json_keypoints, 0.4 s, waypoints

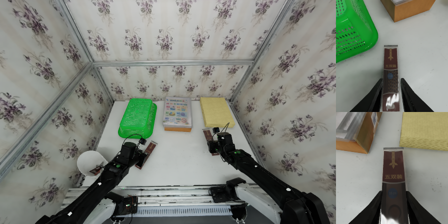R 270 -278 71, 66 -1 -75, -1 -100 1, 47. L 247 168 73, 55 -37 -75, -56 -83 0, 34. Camera -40 43 786, 65 -6 -76, -10 -99 0
{"right": {"points": [191.5, -277.1, 161.1, 270.5, -244.7, 70.3, 270.1, -311.5, 70.7]}, "left": {"points": [181.1, 211.9, 162.8, 231.8, 145.1, 72.9, 262.0, 190.2, 72.8]}}

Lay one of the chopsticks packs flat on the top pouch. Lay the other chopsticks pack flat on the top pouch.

{"right": {"points": [193.3, -276.6, 171.8, 275.6, -250.2, 84.3, 275.3, -304.5, 84.4]}, "left": {"points": [183.7, 211.0, 173.8, 237.7, 142.9, 86.8, 267.6, 187.4, 87.0]}}
